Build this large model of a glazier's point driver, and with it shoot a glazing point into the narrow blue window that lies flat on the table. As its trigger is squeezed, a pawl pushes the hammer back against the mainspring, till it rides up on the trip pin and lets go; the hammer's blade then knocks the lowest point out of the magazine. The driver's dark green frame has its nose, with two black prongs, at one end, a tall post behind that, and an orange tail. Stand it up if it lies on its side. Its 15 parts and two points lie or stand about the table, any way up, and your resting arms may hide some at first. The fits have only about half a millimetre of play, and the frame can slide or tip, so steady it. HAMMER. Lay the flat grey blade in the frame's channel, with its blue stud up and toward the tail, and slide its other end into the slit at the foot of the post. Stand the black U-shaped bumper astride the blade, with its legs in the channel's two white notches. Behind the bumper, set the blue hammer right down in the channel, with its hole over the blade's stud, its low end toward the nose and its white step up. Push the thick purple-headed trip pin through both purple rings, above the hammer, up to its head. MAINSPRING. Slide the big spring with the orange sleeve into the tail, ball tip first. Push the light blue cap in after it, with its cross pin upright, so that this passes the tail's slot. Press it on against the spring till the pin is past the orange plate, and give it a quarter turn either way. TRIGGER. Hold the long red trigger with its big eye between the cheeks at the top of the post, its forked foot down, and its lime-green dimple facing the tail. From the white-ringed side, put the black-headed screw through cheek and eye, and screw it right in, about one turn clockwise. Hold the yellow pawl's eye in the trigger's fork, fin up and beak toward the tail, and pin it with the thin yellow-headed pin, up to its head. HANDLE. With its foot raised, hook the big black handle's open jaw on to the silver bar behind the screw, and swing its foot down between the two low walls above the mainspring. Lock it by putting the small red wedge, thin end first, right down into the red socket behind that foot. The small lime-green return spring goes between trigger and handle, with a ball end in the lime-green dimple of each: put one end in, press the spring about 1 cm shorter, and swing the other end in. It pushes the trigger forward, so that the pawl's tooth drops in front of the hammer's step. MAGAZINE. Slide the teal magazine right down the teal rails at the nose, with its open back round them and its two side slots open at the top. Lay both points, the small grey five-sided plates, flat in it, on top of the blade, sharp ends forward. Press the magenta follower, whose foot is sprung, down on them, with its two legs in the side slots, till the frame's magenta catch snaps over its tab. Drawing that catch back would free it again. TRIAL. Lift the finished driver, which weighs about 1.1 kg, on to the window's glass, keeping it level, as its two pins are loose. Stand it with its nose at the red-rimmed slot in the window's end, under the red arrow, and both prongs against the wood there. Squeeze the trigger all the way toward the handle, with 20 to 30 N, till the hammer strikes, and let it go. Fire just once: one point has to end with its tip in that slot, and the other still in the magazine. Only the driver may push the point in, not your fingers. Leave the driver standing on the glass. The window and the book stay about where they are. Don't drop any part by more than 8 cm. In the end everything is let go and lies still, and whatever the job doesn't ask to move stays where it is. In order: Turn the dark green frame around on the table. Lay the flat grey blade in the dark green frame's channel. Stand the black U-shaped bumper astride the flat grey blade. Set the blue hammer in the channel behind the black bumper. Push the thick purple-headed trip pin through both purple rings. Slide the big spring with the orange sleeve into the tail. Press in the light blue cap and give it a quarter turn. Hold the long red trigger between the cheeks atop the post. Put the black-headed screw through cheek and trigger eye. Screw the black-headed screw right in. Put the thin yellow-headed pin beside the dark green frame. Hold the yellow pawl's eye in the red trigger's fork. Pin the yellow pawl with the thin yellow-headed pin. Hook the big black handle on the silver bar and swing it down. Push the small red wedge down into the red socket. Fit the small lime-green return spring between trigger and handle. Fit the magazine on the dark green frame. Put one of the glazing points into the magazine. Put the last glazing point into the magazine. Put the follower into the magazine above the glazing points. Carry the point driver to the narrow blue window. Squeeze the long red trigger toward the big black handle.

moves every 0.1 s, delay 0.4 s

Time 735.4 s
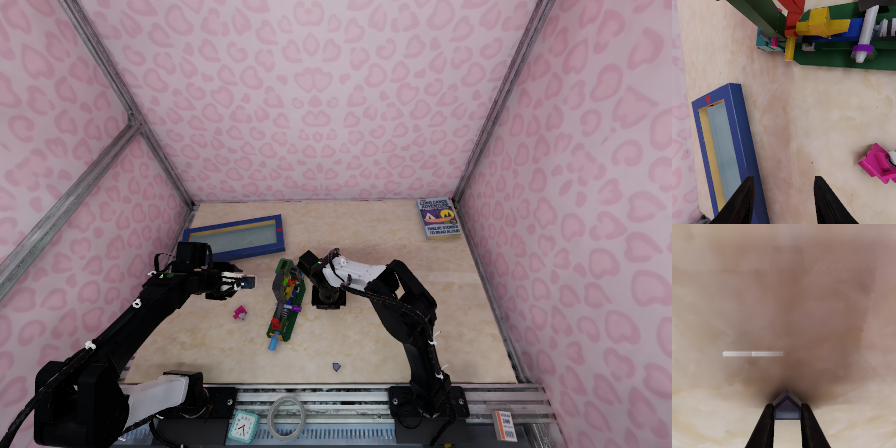C550 R495719345501600503600499500019 L427689354534580550498554416044

hold
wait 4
R499498501
R499498501
R498498501
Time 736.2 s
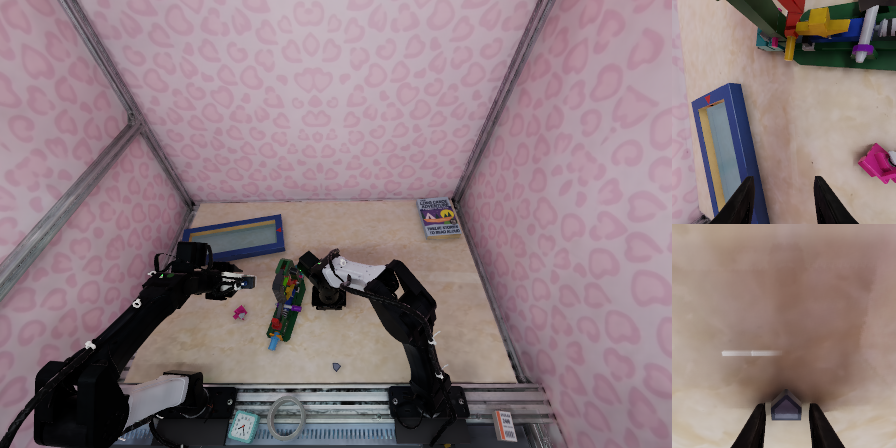C550 R496719345502600503600498500031 L427689354534580550498554416044

R498499501
hold
hold
hold
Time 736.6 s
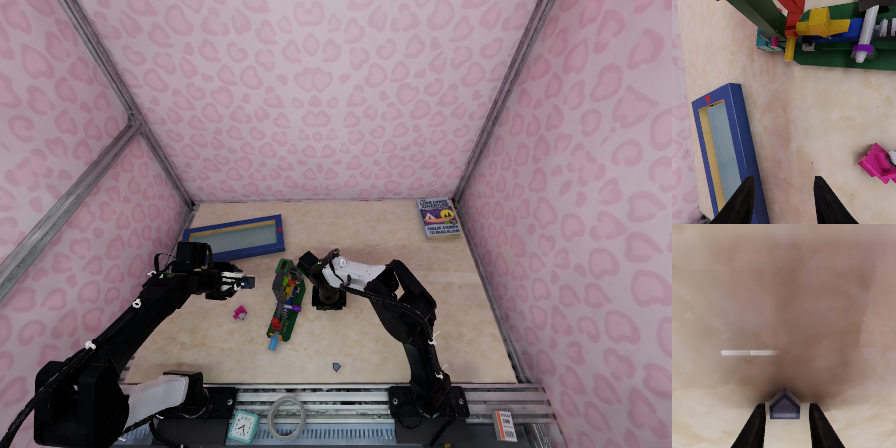C550 R496719344502600502600498500031 L427689354534580550498554416044

hold
R500495500
R500491500
R500482499
R500474499501499501500
R499470493505496502500
R498468488509493503500
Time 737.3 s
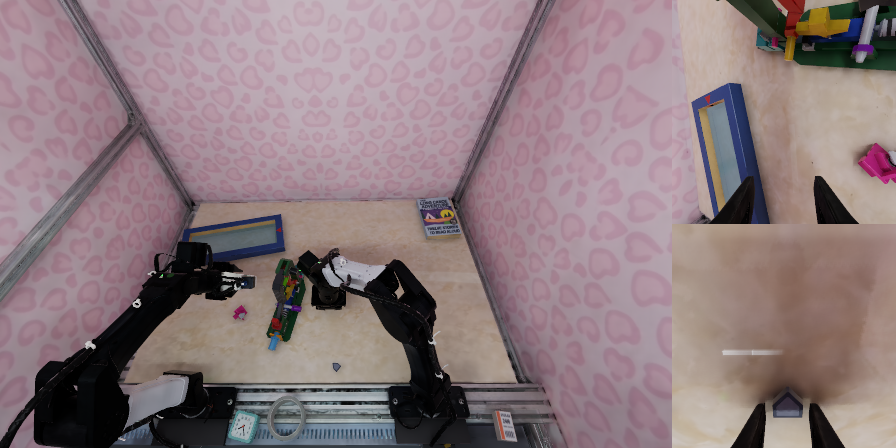C550 R495719345502600502600498500031 L427689354534580550498554416044

R496467481514487504500
R496471477518484504500
R496475478521482504500
R494477482523482505500
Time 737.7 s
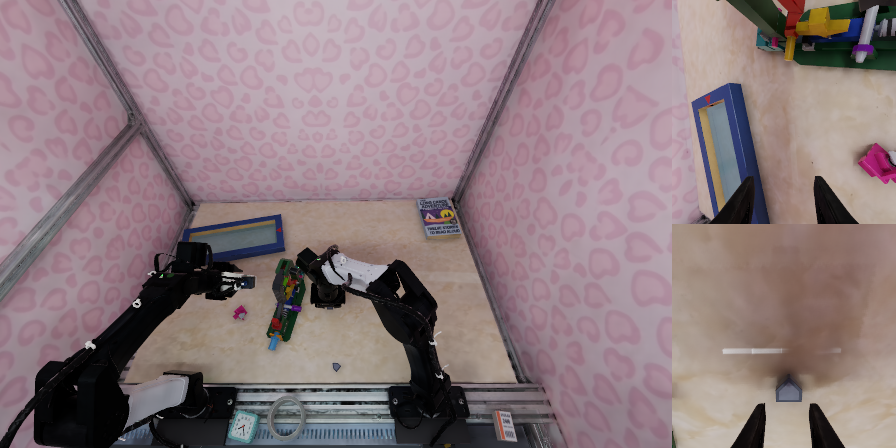C550 R495714344501600503600499501031 L427689354534580550498554416044

R491476486524482507500
R490475488525483507500
R490474488526483508500
R489474488526483508500
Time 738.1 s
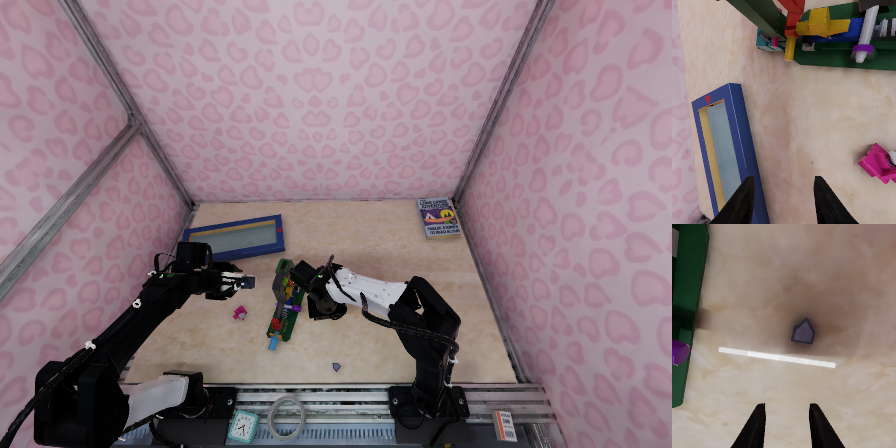C550 R493706332495599516598501520031 L427689354534580550498554416044

R489473488526483508500
R488472488526484509500
R488472488526484509500
R489472488526485509500
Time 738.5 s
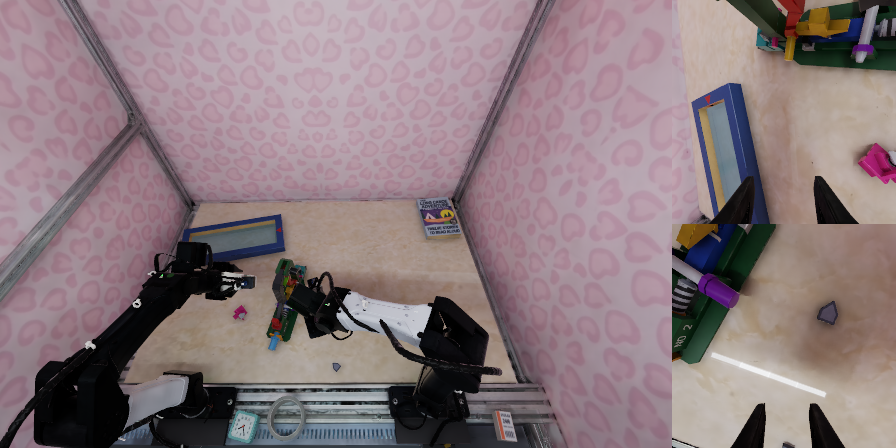C550 R491701324485593533592501540031 L427689354534580550498554416044

R490474493522488509500
R491477497519491508500
R494481504514496507500
R496486507511499506500
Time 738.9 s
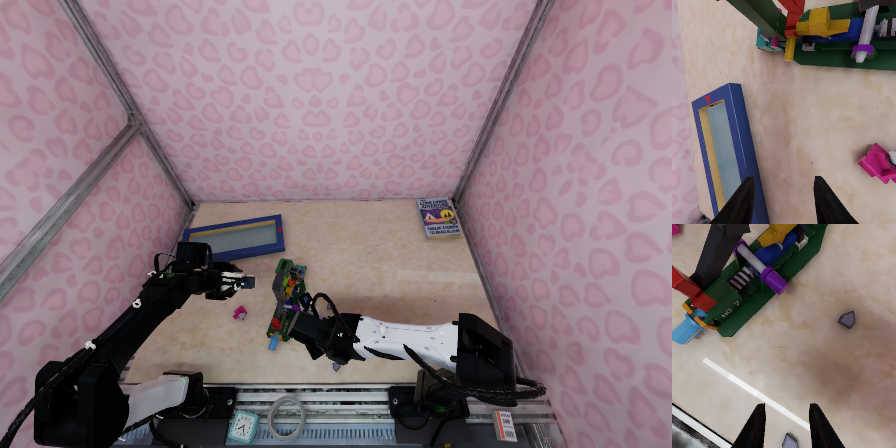C550 R488696316472584545581496558031 L427689354534580550498554416044

R497488507508501505500
R498490507507501505500
R498490506506501505500
R498490506506501505500
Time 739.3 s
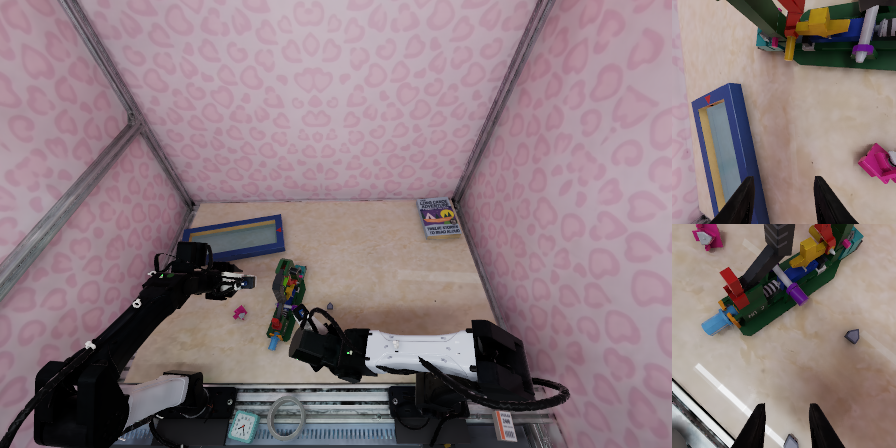C550 R486693314465578551576492565031 L427689354534580550498554416044

R498491505504501505500
R498493503503501504500
R499497502
hold
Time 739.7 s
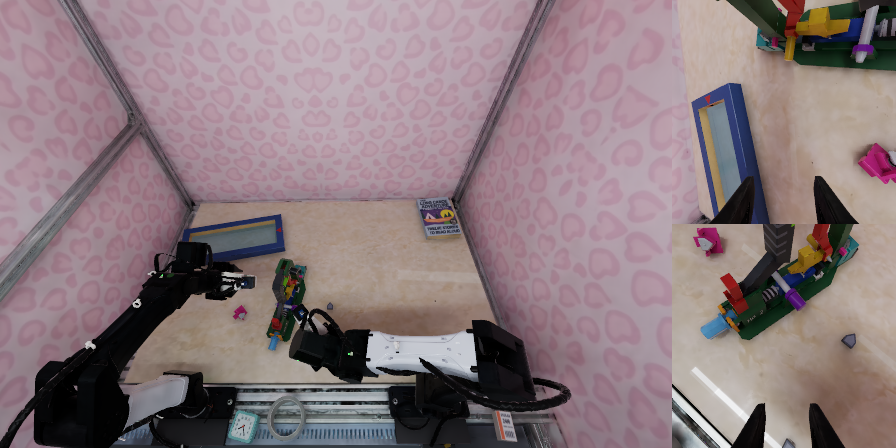C550 R486692315464576554576491564031 L427689354534580550498554416043

hold
hold
hold
L504494501499497499500
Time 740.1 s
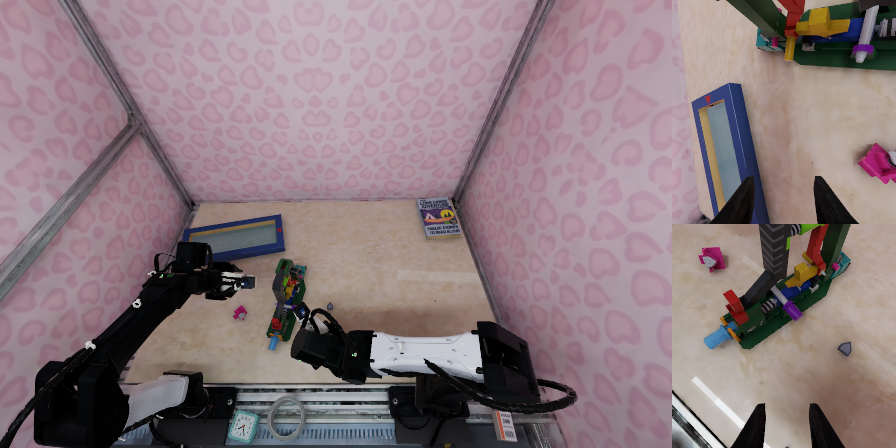C550 R485690315462573556577492563031 L427689354534580550498554416043

L509489502498494498500
L516476504495486496500
L520466506493480495500
L520462507491474494500
L517466506488470493500
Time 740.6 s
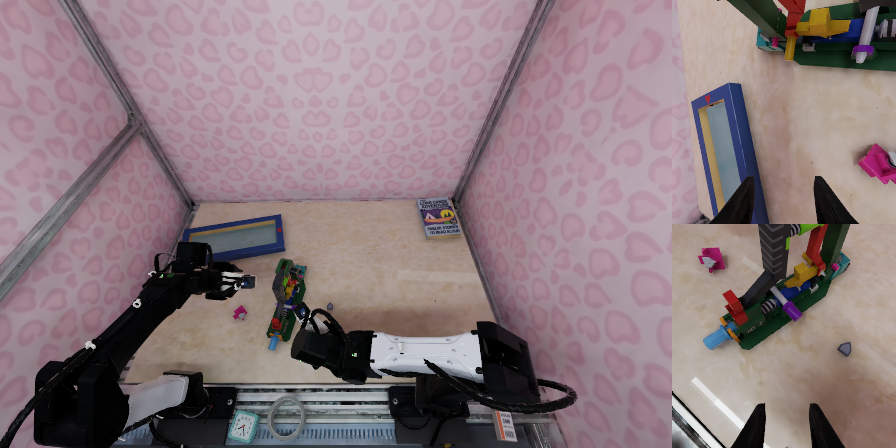C550 R485690316462573556577492563031 L428688354534580550499553415043

L514473504485468493500
L513474503484467494500
L513473503485467494500
L513472502486467495500
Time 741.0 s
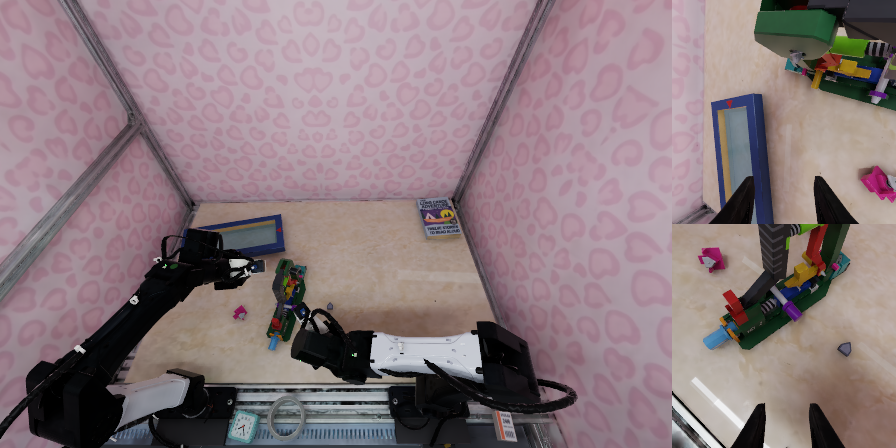C550 R485690316462573556577492563031 L437674357531579553516551415043

L512472501486467495500
L512473501485468495500
L513479499485468495500
L515486496484469495500
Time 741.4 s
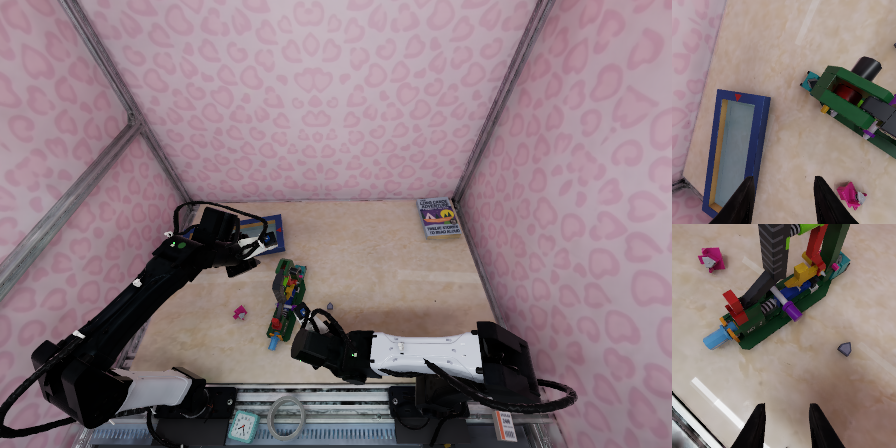C550 R485690315462573556577492563031 L446662359524582552542539418043

L520501490482471494500
L524512487482472493500
L527520485481473492500
L530521486482473491500
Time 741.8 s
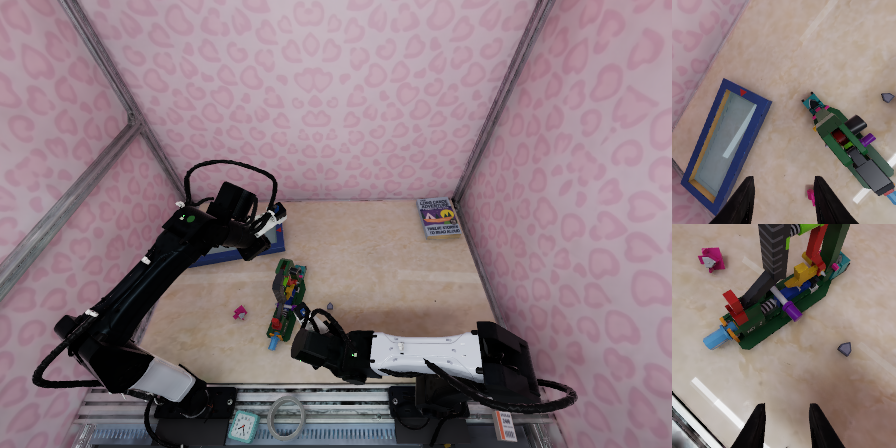C550 R485690315462573556577492563031 L454650362518586548565526429043

L533519488483474490500
L535518488484474489500
L537517488484475488500
L538518488484475488500
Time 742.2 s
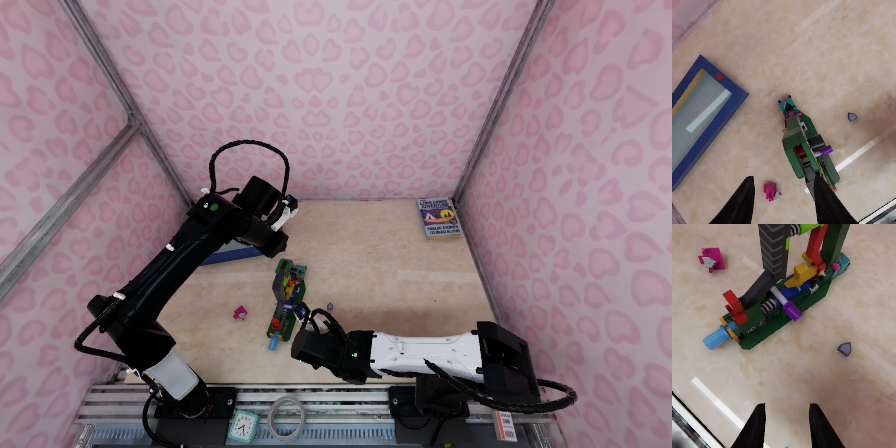C550 R485690315462573556577492563031 L465652358516591538582509444043

L539518489484475488500
L539518489483475488500
L534527489484478492500
L528536489485482497500
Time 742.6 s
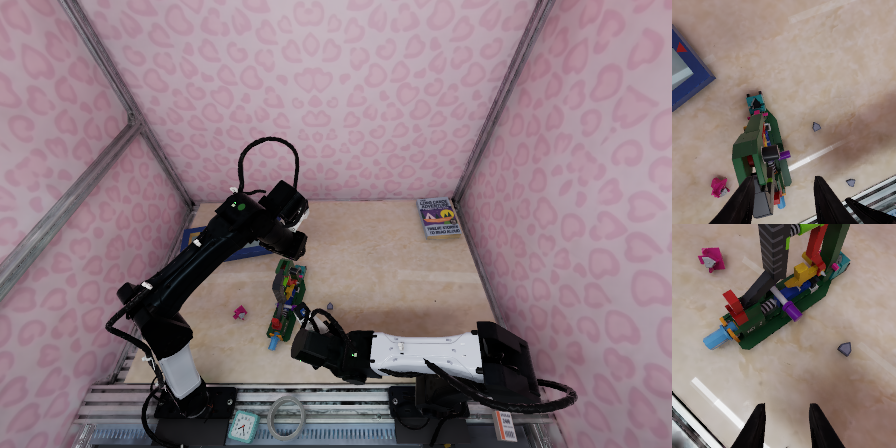C550 R485690315462573556577492563031 L478656355521593529593491463043

L519533492488487500500
L512541494489491504500
L507548494490494507500
L505554493490496509500
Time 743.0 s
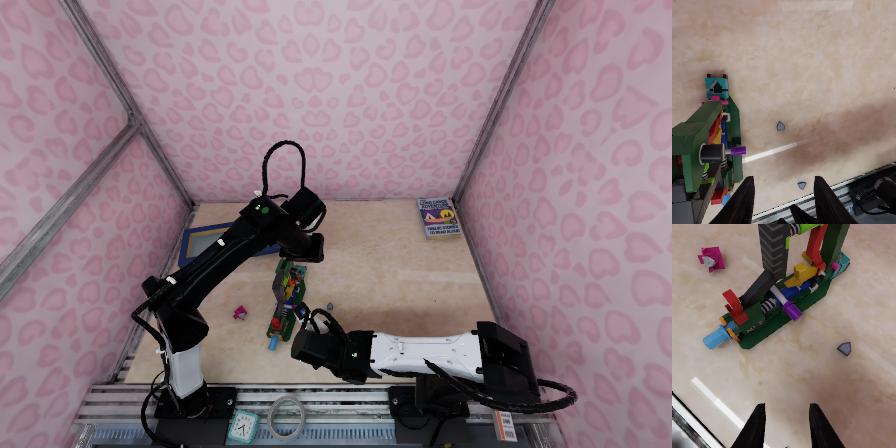C550 R485690315462573556577492563031 L489661352525595521596477485043

L505546493492497508500
L506546494492498508500
L505547493492498508500
L504554492490498510500
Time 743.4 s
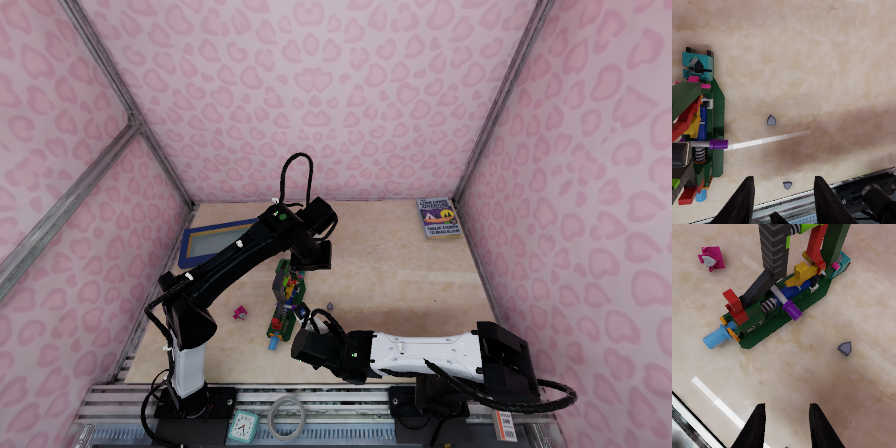C550 R485690315462573556577492563031 L492670350522596514597479494043

L502548491491499509500
L502548491491499509500
L500544490492499509500
L500543490492498509500
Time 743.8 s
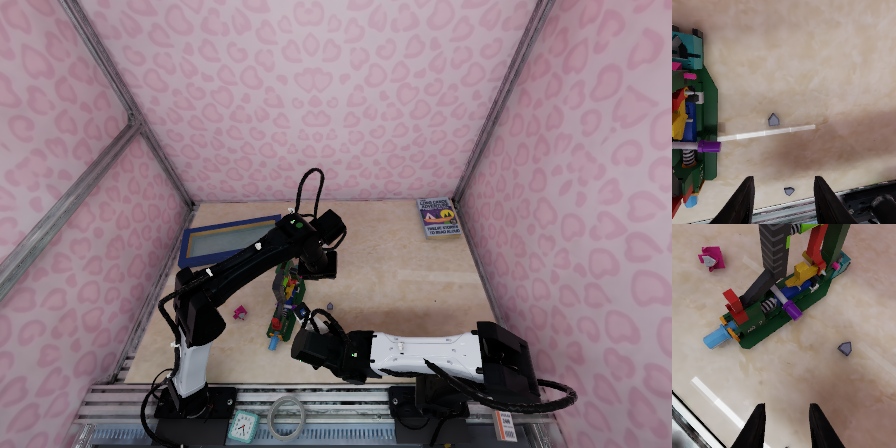C550 R485690315462573556577492563031 L495683349516599507599485497043

L499542489492499509500
L497537489492499509500
L495528491494499508500
L494524491494499507500
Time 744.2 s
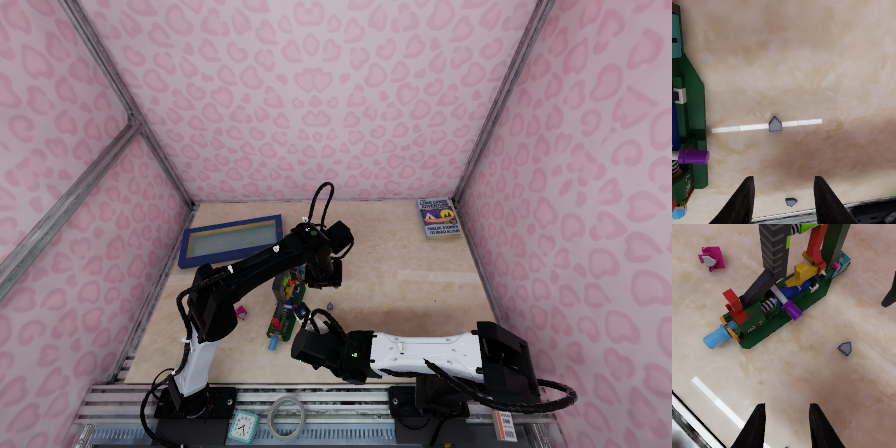C550 R485690315462573556577492563031 L497694348510599501599490499043

L495522491495499507500
L495522490495500507500
L494524490494500507500
L494523490494500507500
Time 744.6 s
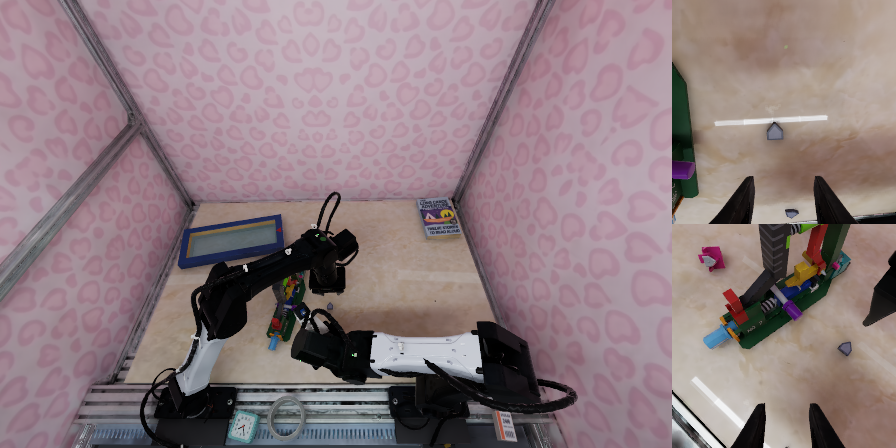C550 R485690315462573556577492563031 L497701347507600497600493500043

L493522491494500507500
L493522491495500507500
L493518491495500507500
L494515492496500506500
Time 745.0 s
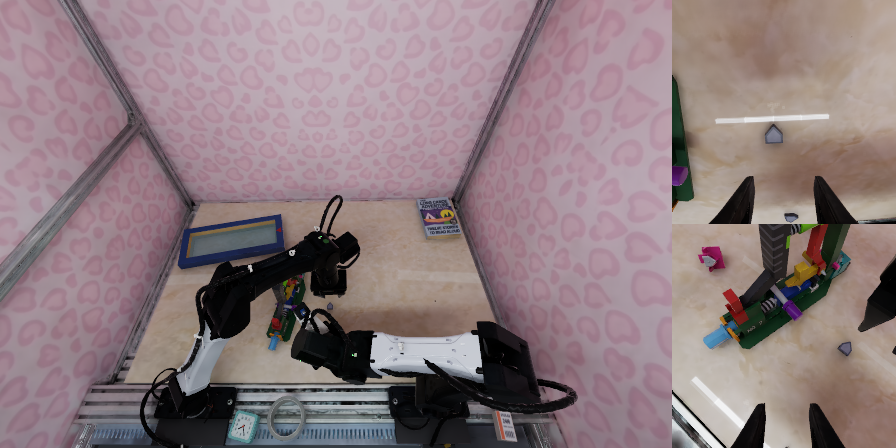C550 R485690315462573556577492563031 L498704346506600495600494501043

L493513492496500506500
L493512492496500506500
L493511492496500506500
L493511492496500506500
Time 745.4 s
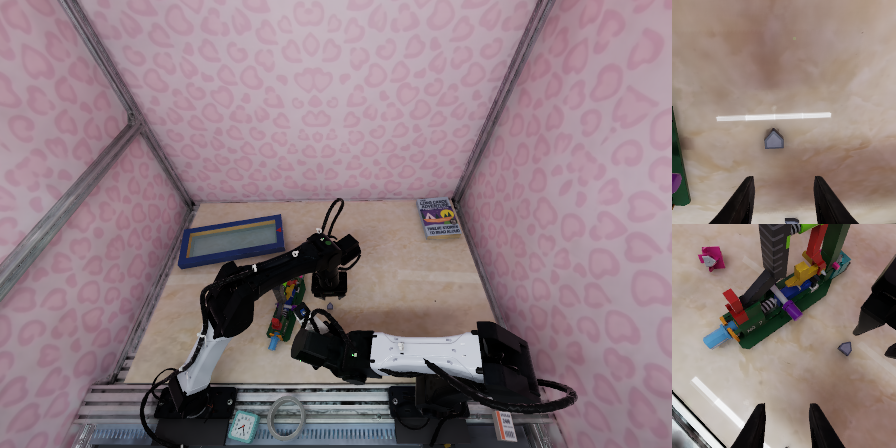C550 R485690315462573556577492563031 L498706346504600494600496501043

L494509494497500505500
L495504495498500504500
L496500498
L497499499
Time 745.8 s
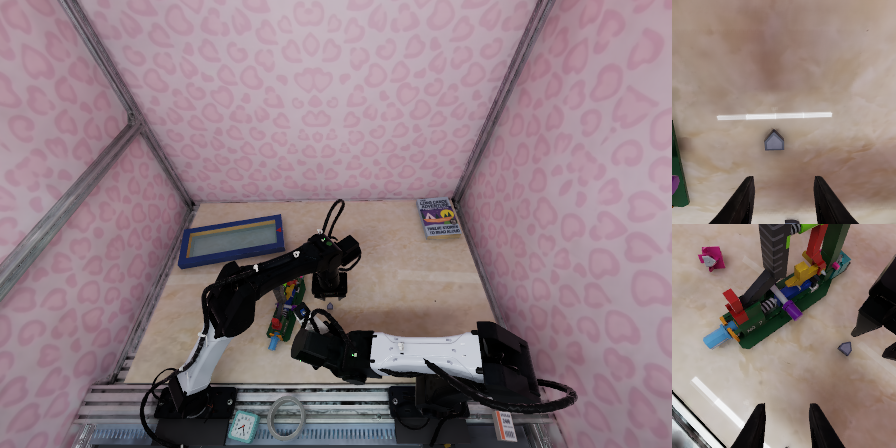C550 R485690315462573556577492563031 L498708345503600493600497501043

L498500500
L498501500
hold
hold
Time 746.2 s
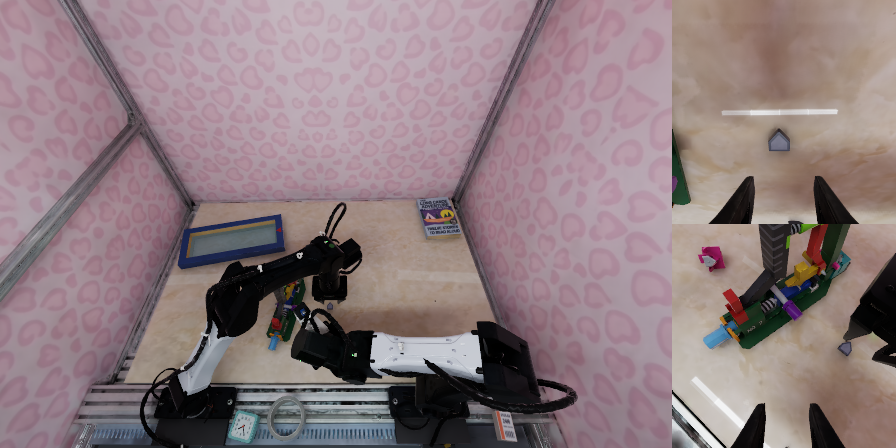C550 R485690315462573556577492563031 L497709344500600491600500501043

hold
L499502501
L498504501
L497509502501501500500
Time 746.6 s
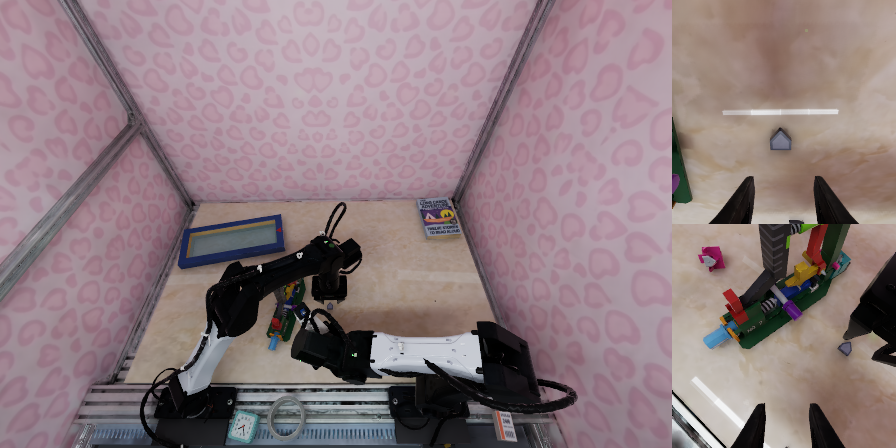C550 R485690315462573556577492563031 L497709344500600491600500501043

L495514504
L496517504
L499515505
L501513505
L501513503
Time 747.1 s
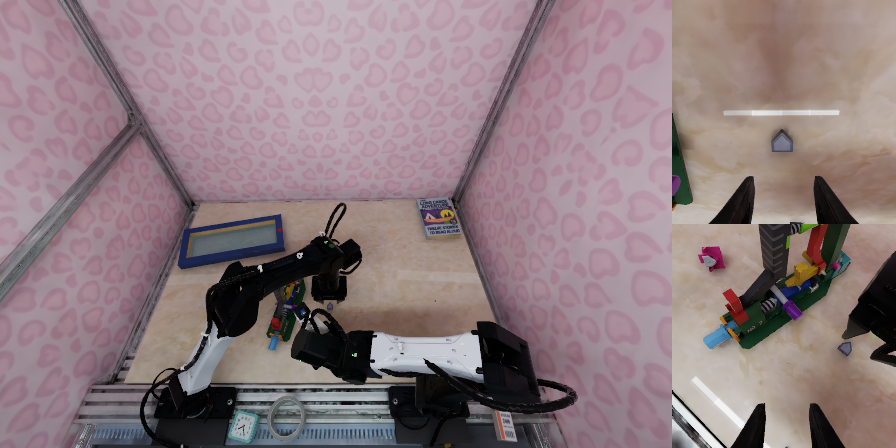C550 R485690315462573556577492563031 L496710344499600491600501501043

L502513502
L502513501
L501511502
L501511501
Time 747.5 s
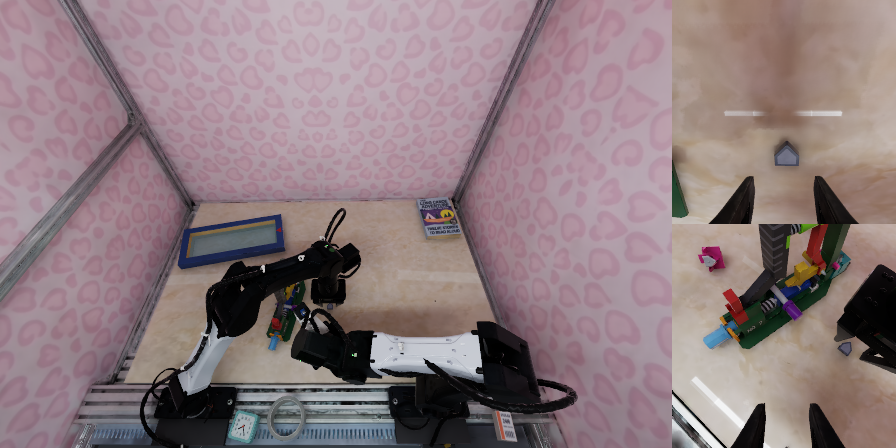C550 R485690315462573556577492563031 L496714344498600491600502501043

L501511501
L500509501
L500507501
L500506501
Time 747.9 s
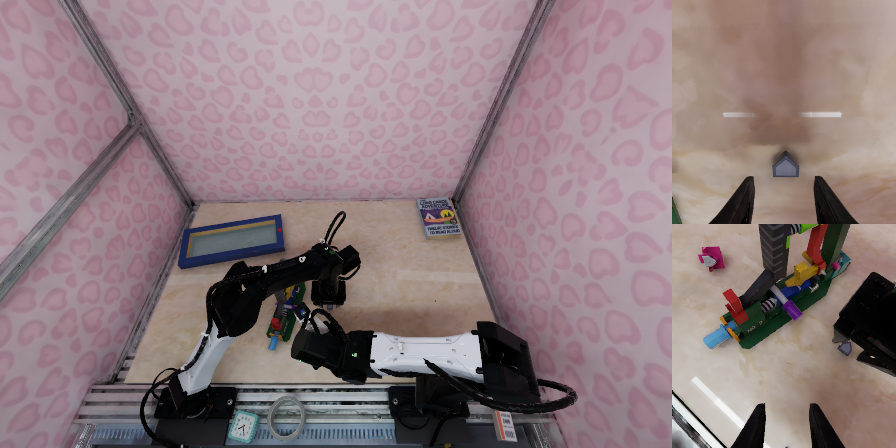C550 R485690315462573556577492563031 L496716344499600491600501501043

L500505501
L500505501
L500504501
L500503501
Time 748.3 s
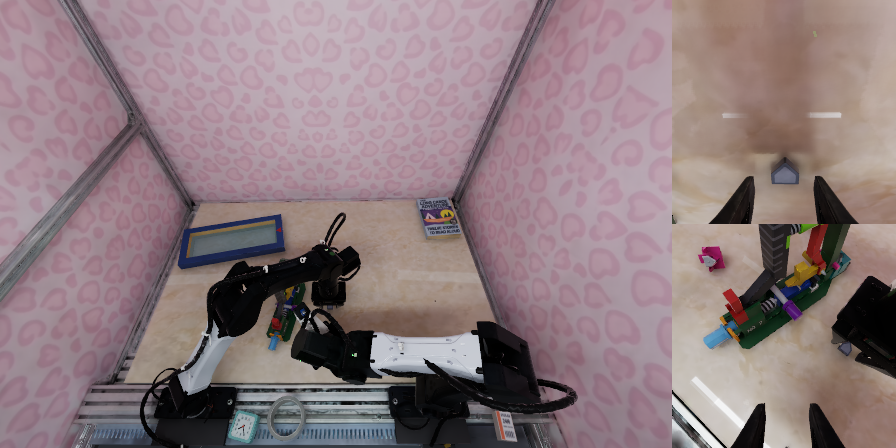C550 R485690315462573556577492563031 L496717344499600492600501501043

hold
hold
hold
hold
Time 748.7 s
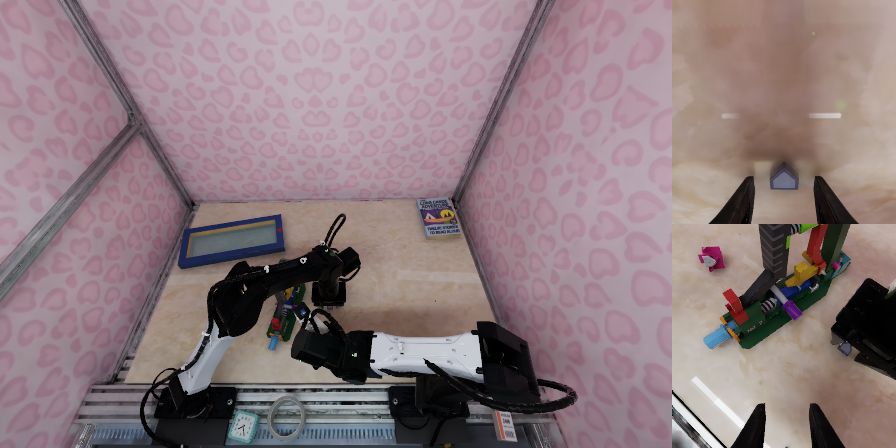C550 R485690315462573556577492563031 L496718344499600492600501501043

L499500500500500500460
L499500500500500500460
L499500500500500500480
L499499500500500500482
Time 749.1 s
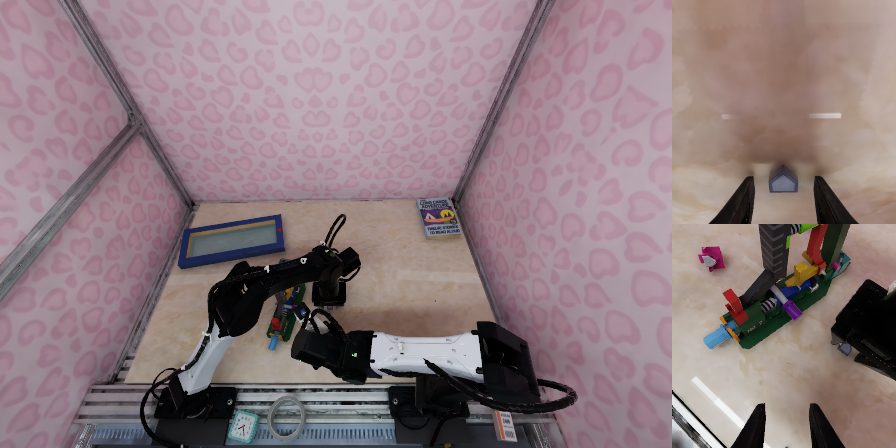C550 R485690315462573556577492563031 L496719344499600492600501500043

L500499499500500500482
L500499499500500500482
hold
hold
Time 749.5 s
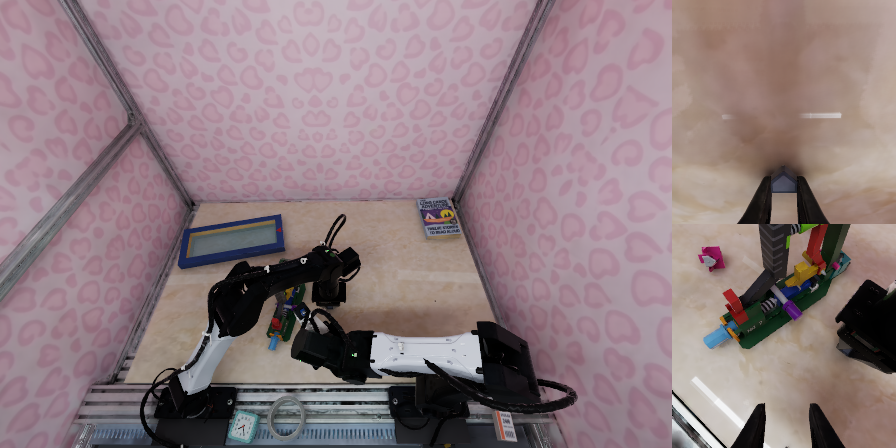C550 R485690315462573556577492563031 L496719344499600492600501500019

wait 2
L499493500
L499487499
L499473506502500498490
L500460512503500497490
L506447528509501490490
L511439544514501484490
L512437554517501480490
L516436560520502477490
L520435562521503475490
L519447544517504479490
